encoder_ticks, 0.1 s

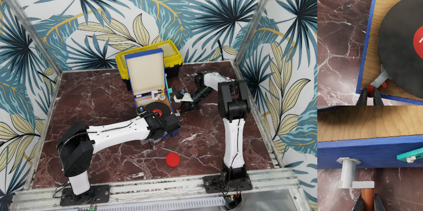R joints 5 130 95 -67 -44 -98, 371 -156 40, -22 68 -70, 97 18 -13, 15. L joints -65 105 80 -62 -31 -86, 229 27 110, 47 18 -86, 36 -93 0, 11. Camera -139 -7 882, 55 -3 -84, -8 -100 -1
2100,3529,3126,1286,1553,931,15,1312,3246,2958,1347,1690,1072,11

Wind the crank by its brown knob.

2101,3530,3133,1293,1567,935,0,1313,3252,2956,1344,1701,1079,0
